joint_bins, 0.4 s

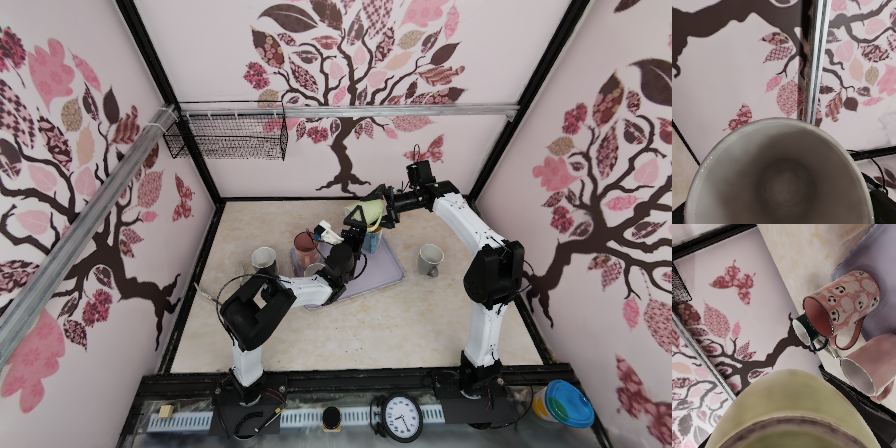R joints 14 115 111 -47 -59 65, 432 -43 260, 10 91 -41, -42 -34 -84, 78. L joints -47 106 55 62 -31 -81, 407 -8 256, 95 -26 17, -18 -2 98, 93. Camera -138 75 877, 64 -2 -76, -3 -100 0

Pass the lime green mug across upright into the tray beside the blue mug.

128 128 128 128 128 128 161 128 128 128 128 128 128 255
